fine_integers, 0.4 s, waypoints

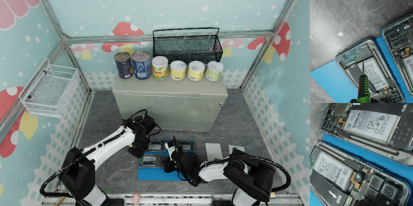R 215 23 25, 40 66 -63, 39 -75 -54, 0. L 228 132 107, 0 0 -100, 86 -51 1, 12. Camera -91 35 908, 62 3 -78, 2 -100 -3
21461,2286,2481,-23364,-3043,-6987,0,22819,13170,10746,27224,15573,27,1226

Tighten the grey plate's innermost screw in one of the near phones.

21403,2099,2268,-23511,-3003,-6949,0,22646,13164,10654,27208,15661,21,0
